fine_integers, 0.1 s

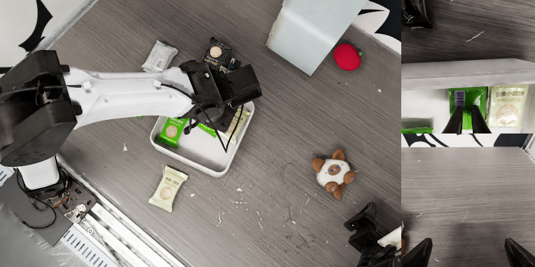R 378 -308 52, 87 -5 -49, -5 -100 2, 85. L 344 124 30, 21 2 -98, 19 -98 2, 9. Camera 145 5 763, 19 15 -97, 62 -79 0
37831,-30780,5239,26739,-468,15681,8540,34412,12408,3029,-31081,-2966,-3391,924

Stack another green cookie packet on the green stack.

37839,-30781,5249,26731,-473,15683,8540,33684,14844,3032,-30937,-2835,-3076,924
